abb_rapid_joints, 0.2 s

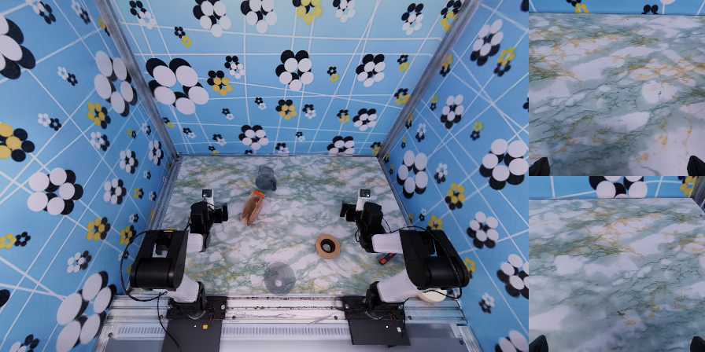R joints 1 90 21 43 7 2, 382 -323 81, 90 -11 -43, -11 -99 3, 93. L joints -1 89 21 41 3 -1, 379 289 76, 88 -7 -46, -5 -100 5, 93. Camera -113 70 895, 62 0 -78, 0 -100 0
T_ROB_R: MoveAbsJ [1.0,89.5,20.9,43.2,6.6,1.5], vmax, fine, tool0;
T_ROB_R: g_MoveTo 92.8;
T_ROB_L: MoveAbsJ [-0.8,89.0,21.4,41.0,2.9,-1.5], vmax, fine, tool0;
T_ROB_L: g_MoveTo 92.8;

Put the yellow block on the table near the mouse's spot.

T_ROB_L: MoveAbsJ [1.4,83.5,21.4,31.6,3.3,-1.8], vmax, fine, tool0;
T_ROB_L: g_MoveTo 86.3;
